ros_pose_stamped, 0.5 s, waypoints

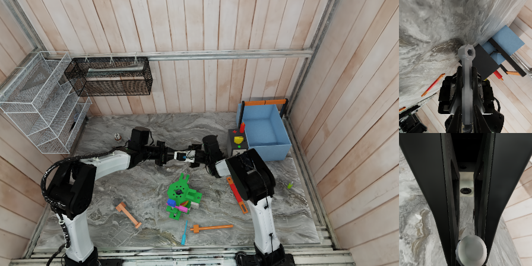R 443 2 78, 42 85 -32, 76 -14 63, 11. L 416 11 113, 23 -86 -46, 76 -13 63, 13. Camera -115 -96 903, 63 1 -78, -2 -100 -3
right_pose: {position: {x: 0.4430, y: 0.0016, z: 0.0780}, orientation: {x: -0.490, y: -0.648, z: -0.573, w: 0.112}}
right_gripper: {position: 0.0113}
left_pose: {position: {x: 0.4161, y: 0.0107, z: 0.1128}, orientation: {x: 0.741, y: 0.425, z: -0.134, w: 0.503}}
left_gripper: {position: 0.0134}

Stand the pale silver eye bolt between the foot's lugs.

right_pose: {position: {x: 0.4437, y: 0.0015, z: 0.0784}, orientation: {x: -0.491, y: -0.646, z: -0.573, w: 0.115}}
right_gripper: {position: 0.0000}
left_pose: {position: {x: 0.4158, y: 0.0109, z: 0.1125}, orientation: {x: 0.743, y: 0.422, z: -0.137, w: 0.502}}
left_gripper: {position: 0.0286}
